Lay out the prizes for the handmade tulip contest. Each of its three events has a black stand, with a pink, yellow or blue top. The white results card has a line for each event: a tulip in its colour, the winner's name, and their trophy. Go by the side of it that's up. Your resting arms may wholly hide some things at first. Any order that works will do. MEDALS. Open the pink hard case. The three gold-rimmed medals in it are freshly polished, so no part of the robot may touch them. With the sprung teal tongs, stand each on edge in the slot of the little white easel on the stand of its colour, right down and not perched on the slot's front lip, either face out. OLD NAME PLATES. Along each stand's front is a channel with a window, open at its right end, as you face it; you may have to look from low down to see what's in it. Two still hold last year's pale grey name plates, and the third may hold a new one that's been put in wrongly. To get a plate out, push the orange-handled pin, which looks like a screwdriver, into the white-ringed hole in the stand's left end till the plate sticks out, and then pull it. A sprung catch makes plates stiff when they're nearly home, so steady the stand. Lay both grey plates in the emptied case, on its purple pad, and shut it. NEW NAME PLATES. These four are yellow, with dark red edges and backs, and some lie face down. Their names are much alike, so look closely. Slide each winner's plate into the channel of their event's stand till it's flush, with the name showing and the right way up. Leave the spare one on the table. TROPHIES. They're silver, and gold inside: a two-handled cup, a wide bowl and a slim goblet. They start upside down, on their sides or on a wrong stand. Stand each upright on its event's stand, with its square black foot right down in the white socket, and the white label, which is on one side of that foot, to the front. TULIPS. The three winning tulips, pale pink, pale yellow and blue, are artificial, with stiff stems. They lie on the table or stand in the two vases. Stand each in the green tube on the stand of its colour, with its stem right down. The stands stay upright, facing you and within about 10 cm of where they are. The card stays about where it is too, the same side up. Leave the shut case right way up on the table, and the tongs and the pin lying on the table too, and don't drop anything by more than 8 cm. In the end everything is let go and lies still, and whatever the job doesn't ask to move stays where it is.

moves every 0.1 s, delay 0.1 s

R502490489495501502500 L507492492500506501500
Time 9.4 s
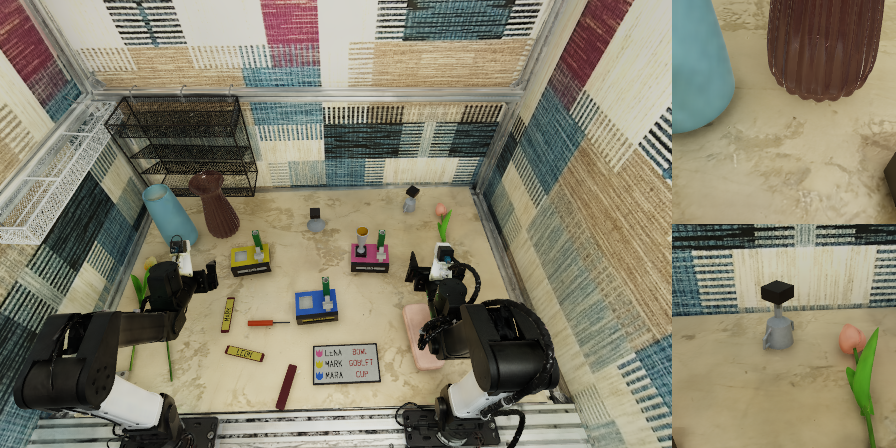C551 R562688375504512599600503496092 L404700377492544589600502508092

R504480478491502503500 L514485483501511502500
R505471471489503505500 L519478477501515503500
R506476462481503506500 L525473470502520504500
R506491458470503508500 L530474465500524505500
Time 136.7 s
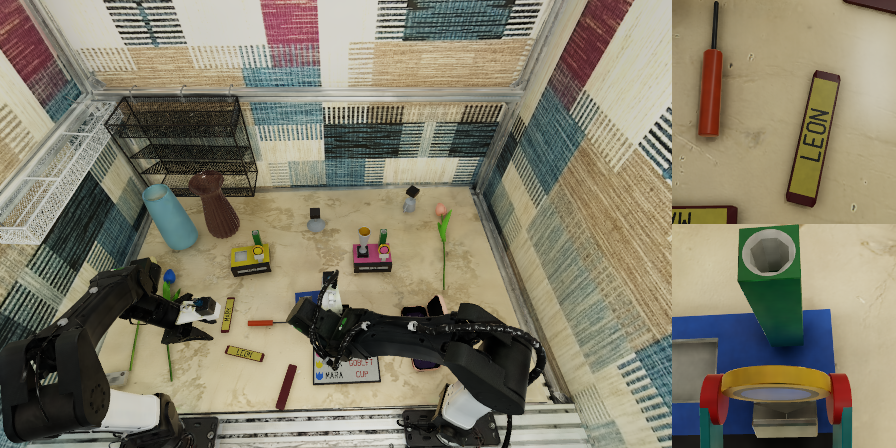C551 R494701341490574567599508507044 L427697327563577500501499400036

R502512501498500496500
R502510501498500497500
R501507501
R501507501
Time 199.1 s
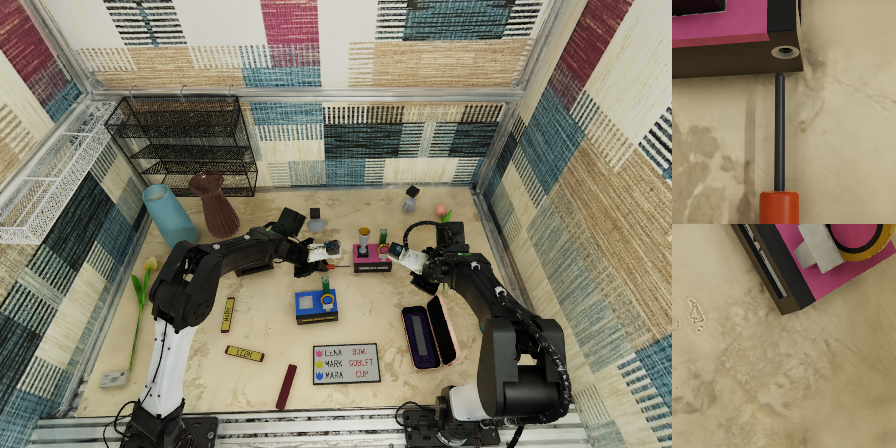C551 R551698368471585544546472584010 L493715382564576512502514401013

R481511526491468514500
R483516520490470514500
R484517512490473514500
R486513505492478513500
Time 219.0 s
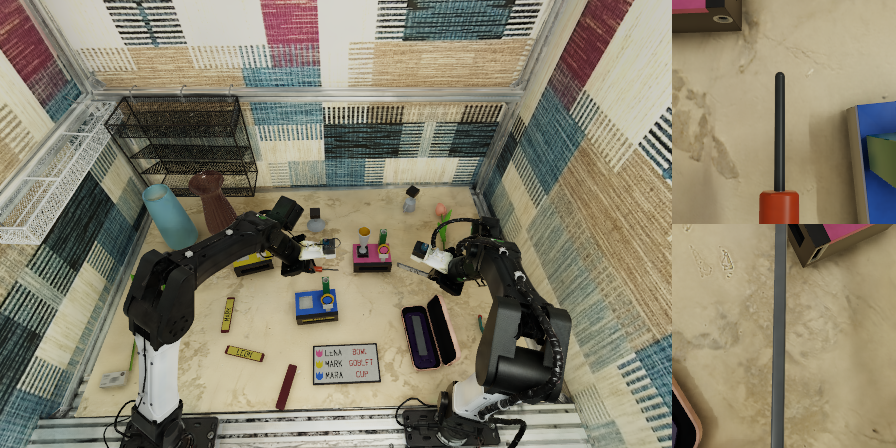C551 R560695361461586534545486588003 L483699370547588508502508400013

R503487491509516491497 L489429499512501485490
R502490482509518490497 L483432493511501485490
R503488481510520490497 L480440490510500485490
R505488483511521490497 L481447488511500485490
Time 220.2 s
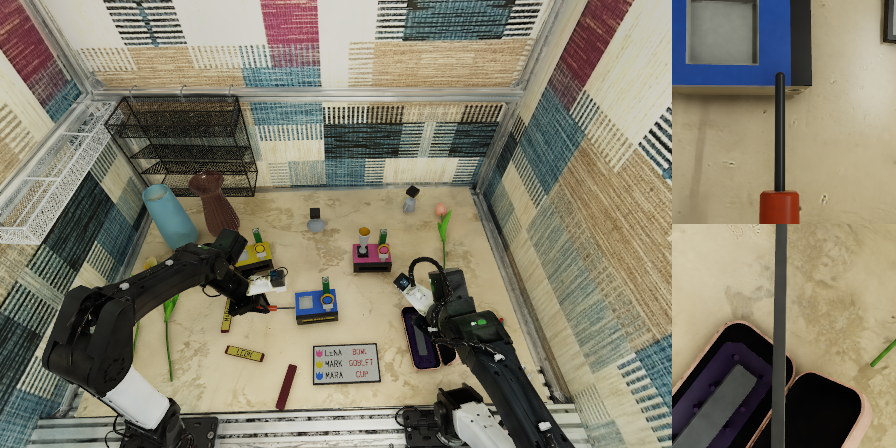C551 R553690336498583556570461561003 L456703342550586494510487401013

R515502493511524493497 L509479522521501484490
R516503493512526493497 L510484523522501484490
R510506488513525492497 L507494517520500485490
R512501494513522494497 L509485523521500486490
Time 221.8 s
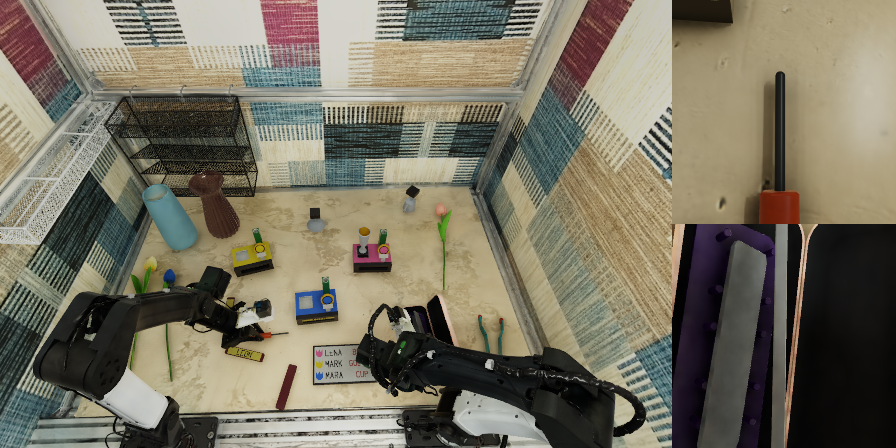C551 R554705320545572553578440515003 L451719333561579498512488401013

R500500508513504499497 L505486525513500497490
R500497509513502501497 L505486525513500497490
R500495511512501501497 L506486522512500497490
R500494511512500501497 L506487518509500497490
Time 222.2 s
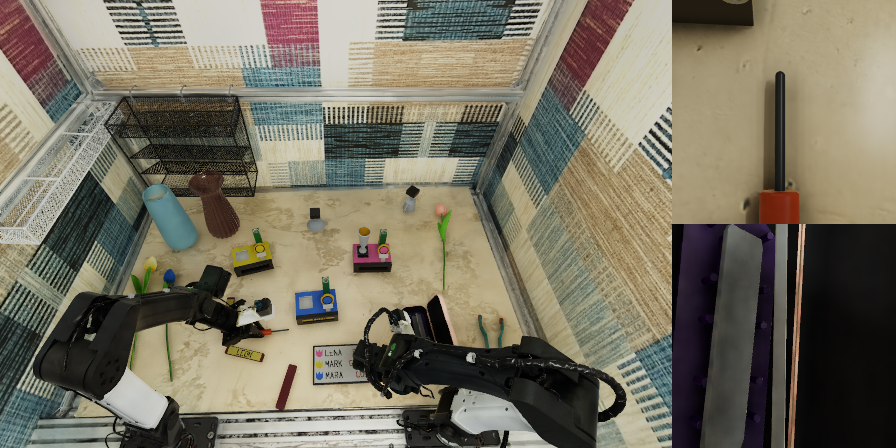C551 R555707319548570553578439511003 L451719335561579502512493401013

R499494511511499500497 L506487513507500496490
R500493511511499500497 L505489509504500497490
R500494511510498499497 L504492504502500497490
R500494510509498499497 L503496500
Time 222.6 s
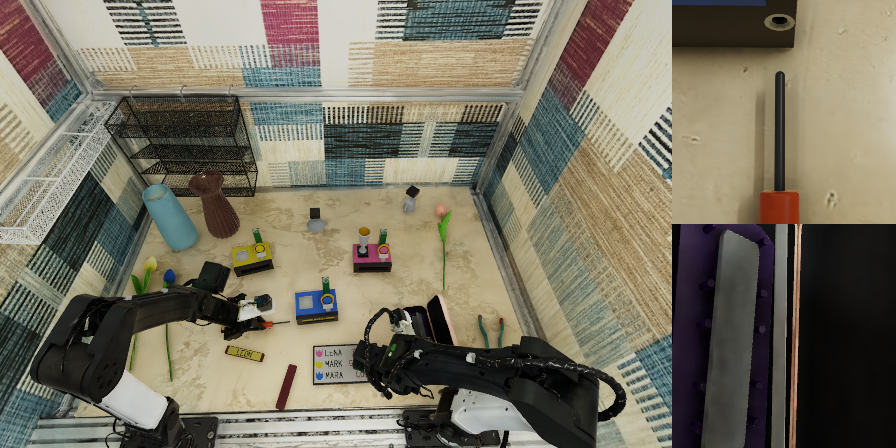C551 R555707320548569554579439509003 L452717339562578508512501401013

R499494508507498499497 L502498497
R499495506505499500497 L502499497
R500496503503499500497 L502499497
R500498501 L501500497
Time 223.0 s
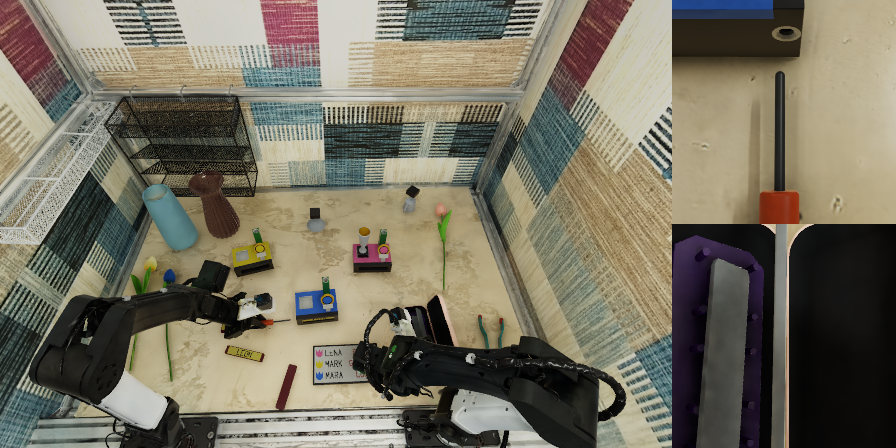C551 R554706322547565559578438506003 L453716340563577508512501401013

L500500498
L500501498
L500501498
L500501498
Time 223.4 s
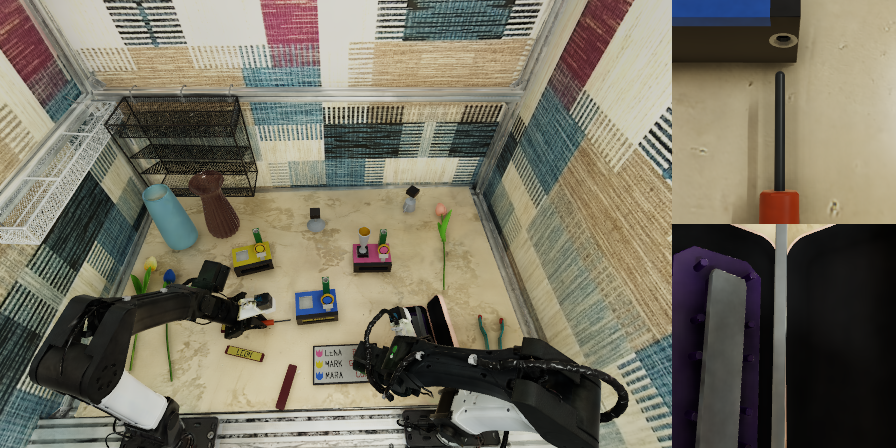C551 R554705322547565560578438505003 L453716339563577508512500401013

L499501498
L499501498
L499501498
L499501498
L499501498
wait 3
R501510499
R501519498499498499497
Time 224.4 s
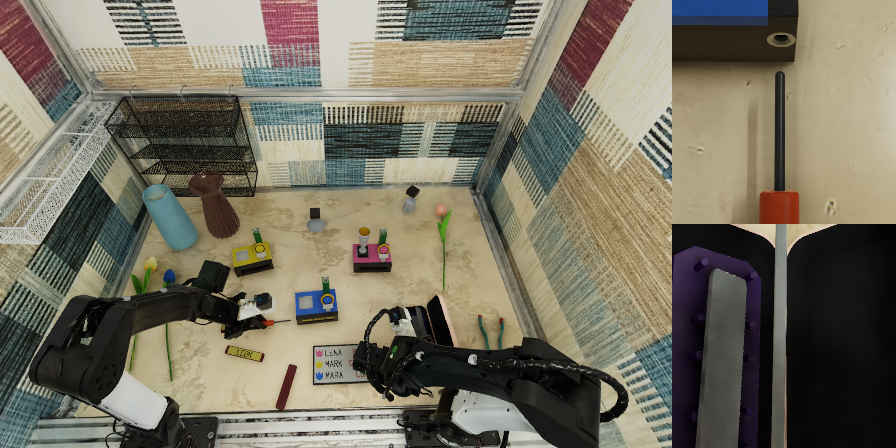C551 R554706322547565560578438506003 L453716339563577508512500401013

R500522498
R496520501501498503497
R492515504502499505497
R492513504502499505497
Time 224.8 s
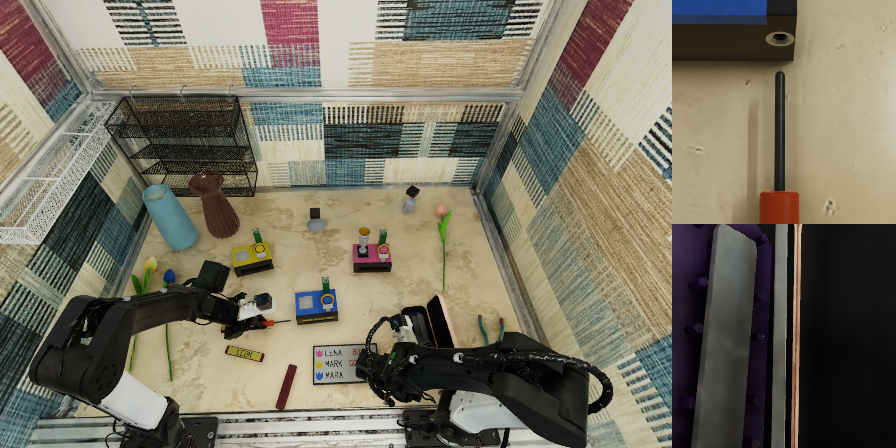C551 R557712321549564559576435508003 L453716339563577507512500401013

R493508504502499504497
R494505503501499503497
R494502503501499502514
R495501503501499502508
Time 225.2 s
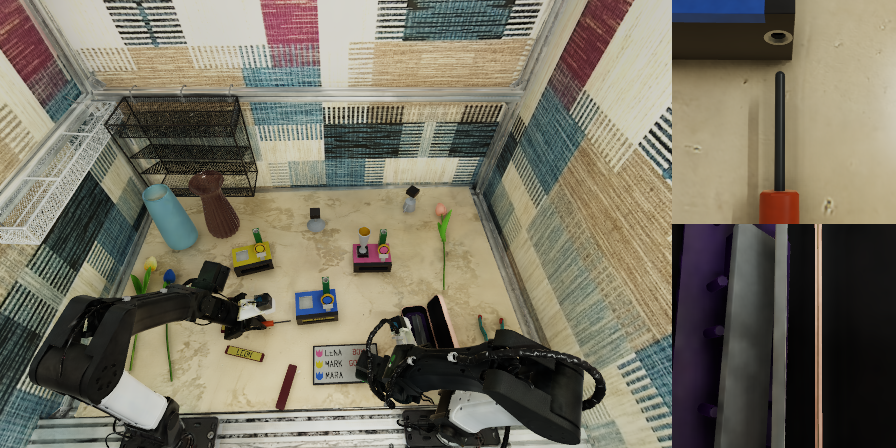C551 R556714321547565560577437507004 L453716339563577507512500401013

R496501503501499501505
R494502502
R496502501
R496501501
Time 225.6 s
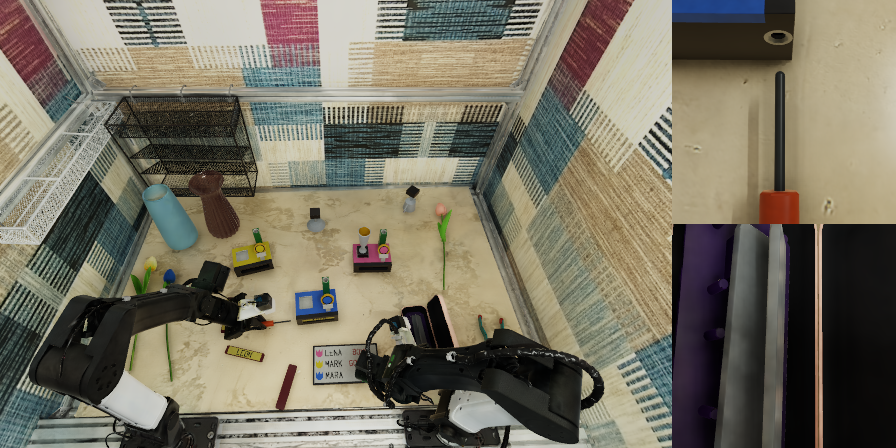C551 R556714321547564561577436507011 L453716339563577507512500401013

R496501501
R492495500
R487488500
R482482500
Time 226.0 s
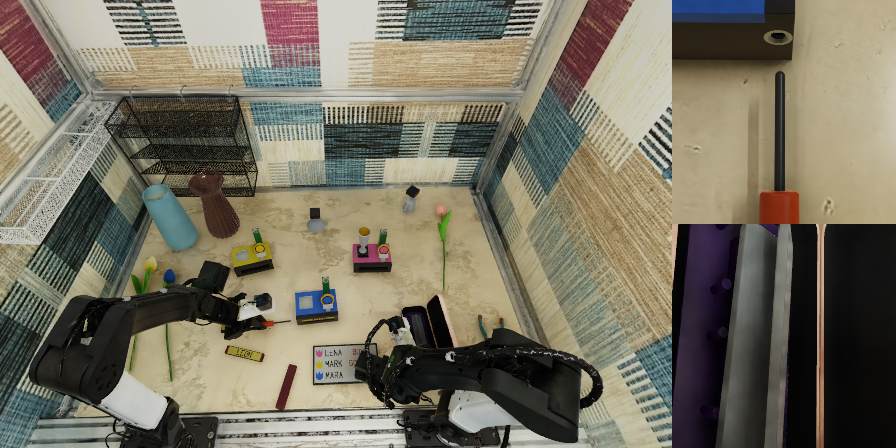C551 R555714322546564561577436508011 L453716339563577507512500401013

R485478498
R496484496499503498500
R505490495498503496500
R510494495498503496500
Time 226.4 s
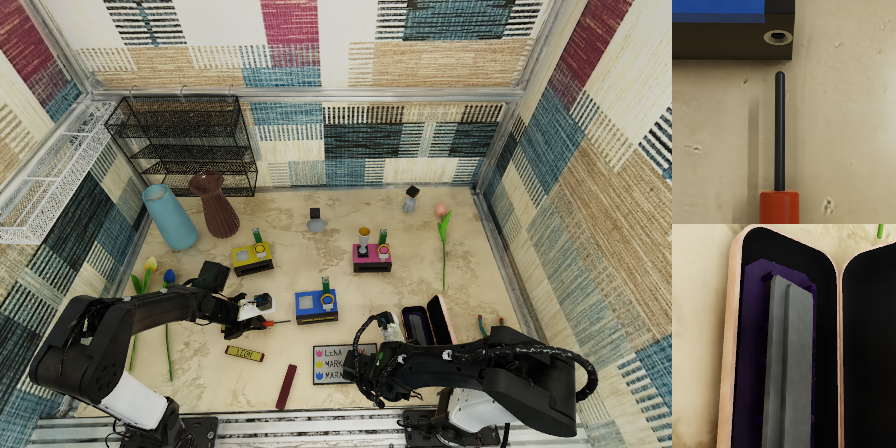C551 R548709322542565563580440508011 L453716339563577507512500401013

R508495496498502496500
R507495497499502497500
R506495498499502498500
R504496499
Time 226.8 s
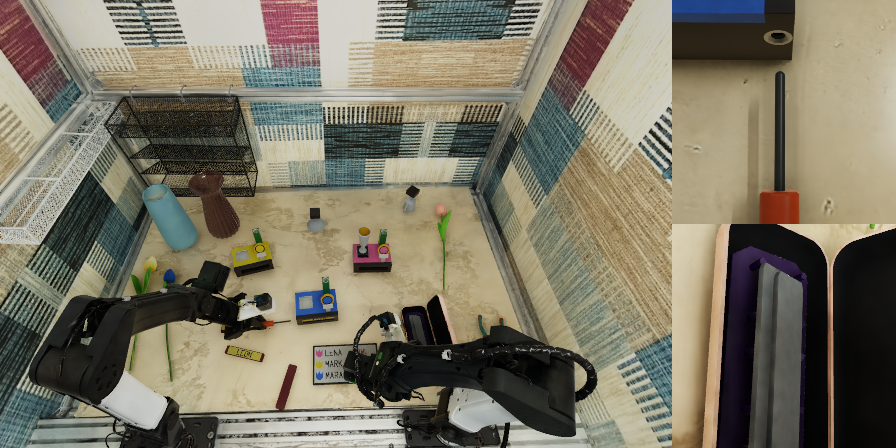C551 R549709322545565562579439508011 L453716339563577507512500401013

R502497499
R501498500
hold
hold
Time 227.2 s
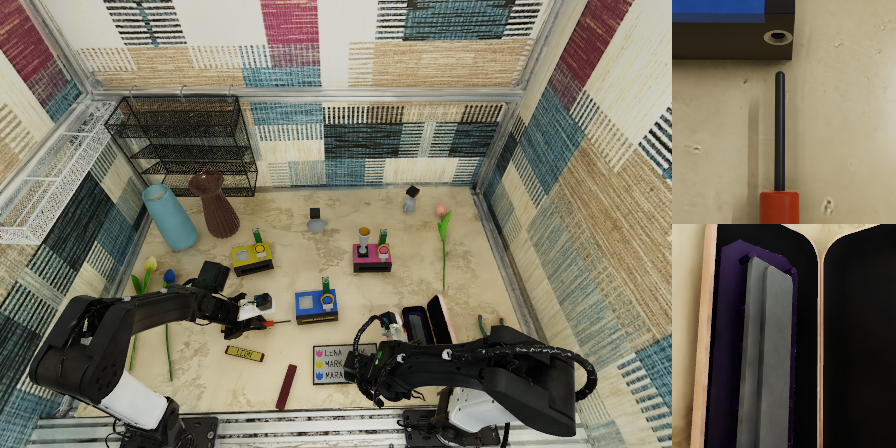C551 R550708321546565561578437508011 L453716339563577507512500401013

hold
hold
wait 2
R505490503498500508500
R511479505495501516500
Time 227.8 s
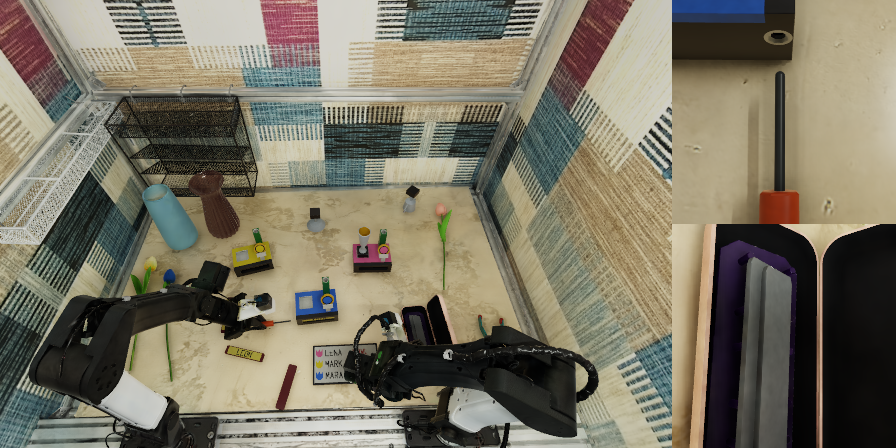C551 R550708321545565560578438508011 L453716339563577507512500401013

R519470508493501522500
R525470507490498519500
R527474508487493517489
R525476510486489518489
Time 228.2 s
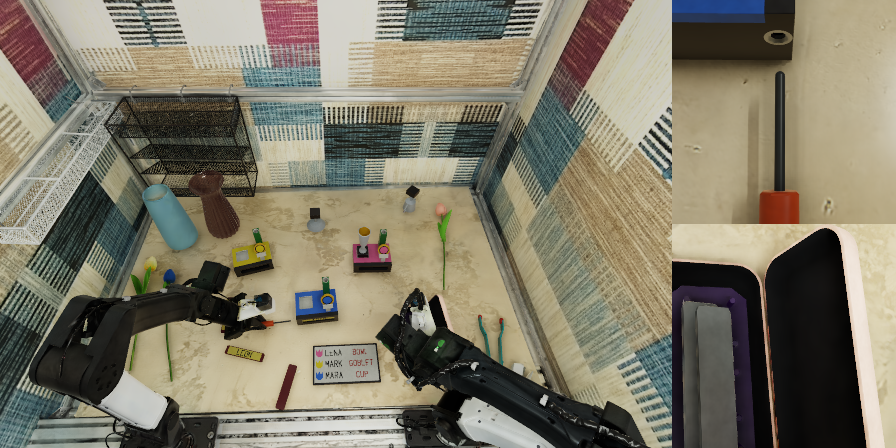C551 R558697324532576557593464496006 L453716339563577507512500401013

R520480513487485520500
R512481518490480524500
R496488518496476519500
R495492521499476521500
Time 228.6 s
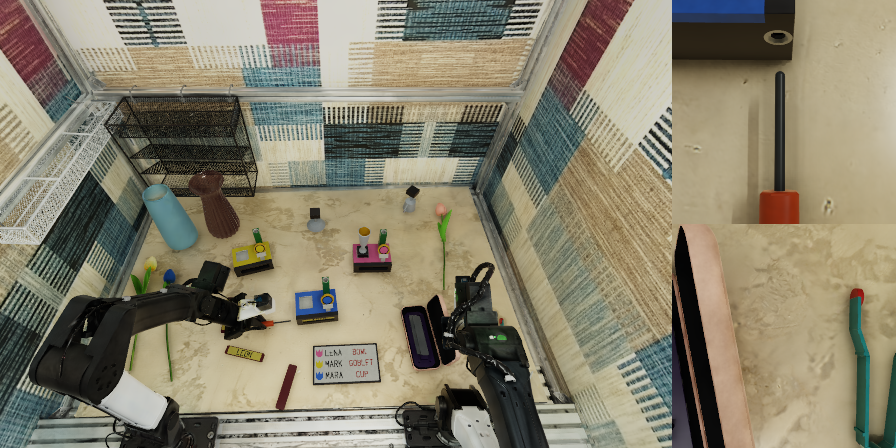C551 R574690325521588543598482490000 L453716339563577507512500401013

R497495522501478523500
R509499522501486526500
R509507523501487527500
R499516518503487524500
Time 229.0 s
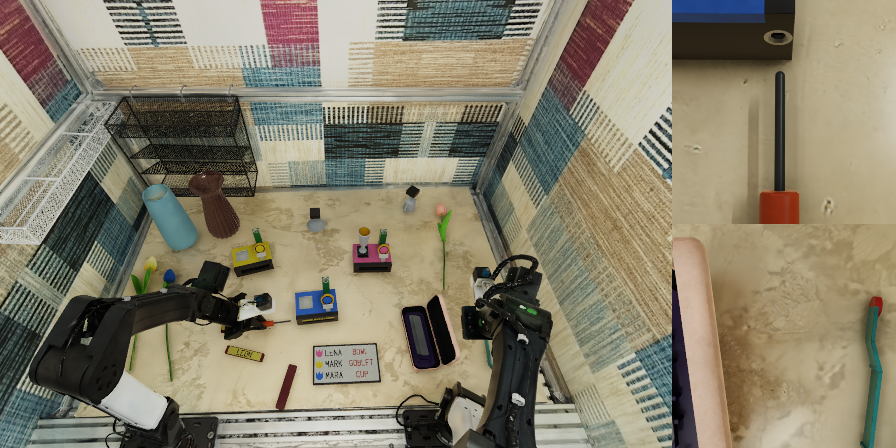C551 R579691328497593537600505497000 L453716339563577507512500401013

R495519515505489519500
R490523514508491512500
R489532512508493507500
R488536509506495504500
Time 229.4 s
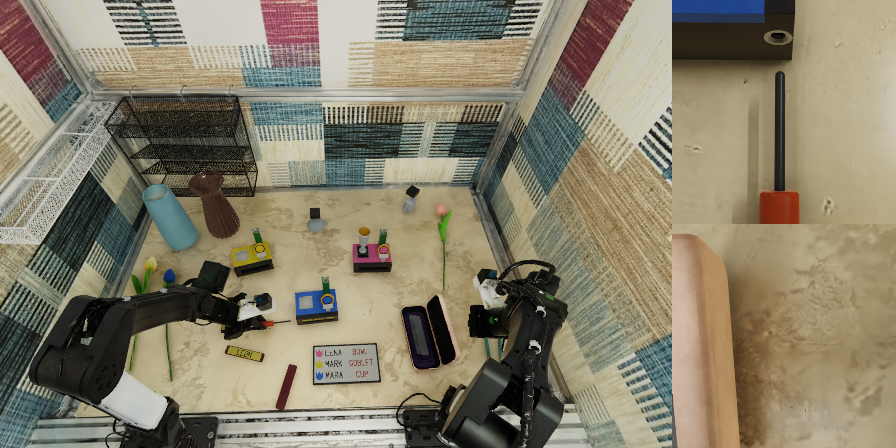C551 R578700330476591533597525503000 L453716339563577507512500401013

R492533510507496502500
R490521512507496501500
R487512512507497501500
R483503511507498501500
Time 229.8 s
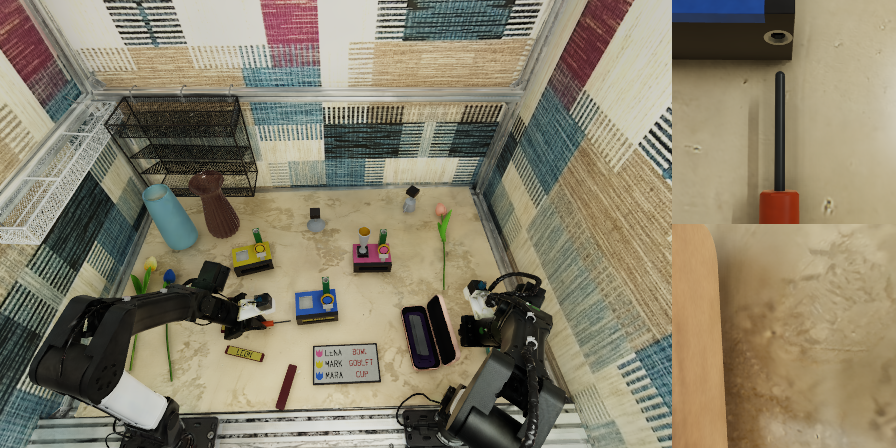C551 R575708330474591533597525506000 L453716339563577507512500401013

R481498508506499501500
R480492506505500501500
R480490504504500502500
R478492501502501502500
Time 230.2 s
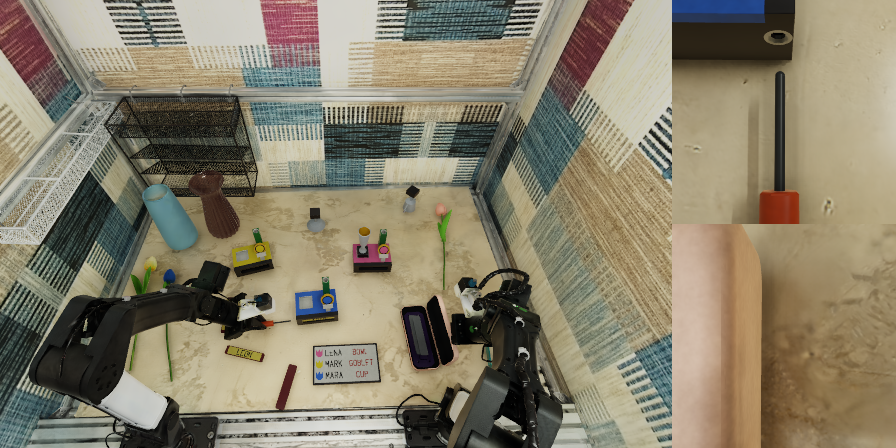C551 R571706331475589537597524508000 L453716339563577507512500401013

R476496498
R474502497
R474508495499502503500
R476514496498502502500
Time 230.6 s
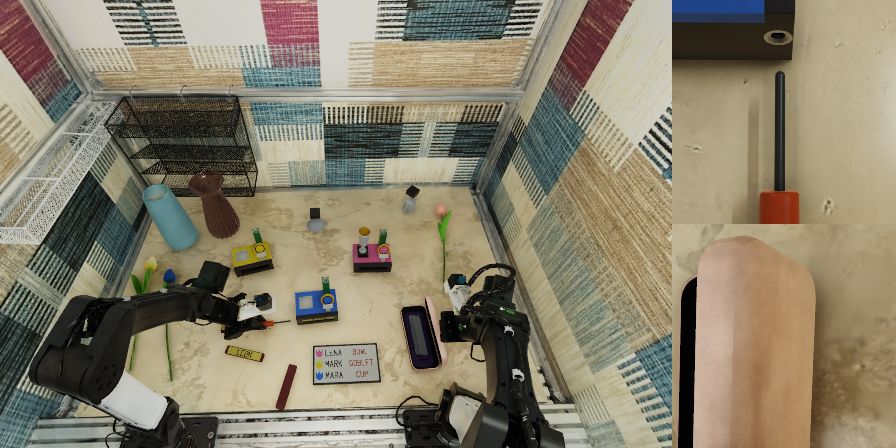C551 R563703331474589538597524510000 L453716339563577507512500401013

R479516499500503502500
R485517503501503501500
R490517505503503500500
R492516508504503500500
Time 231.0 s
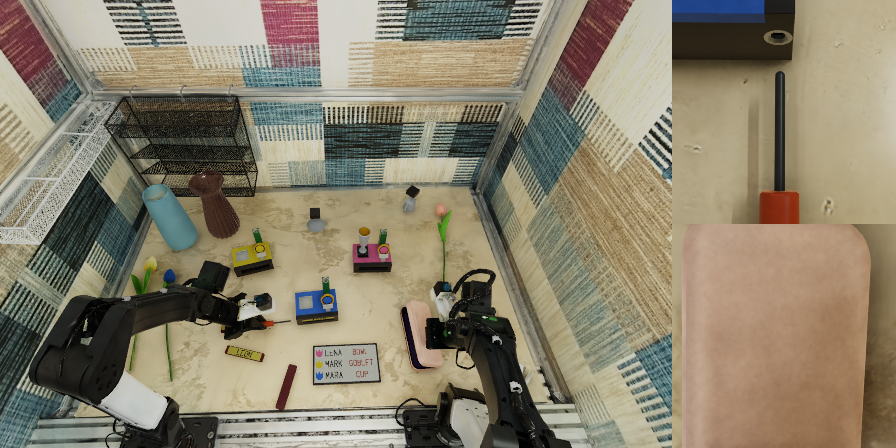C551 R556708328473590534596526508000 L453716339563577507512500401013

R492516509504502500500
R495510509505501500500
R498506510505501500500
R498489507504500500500
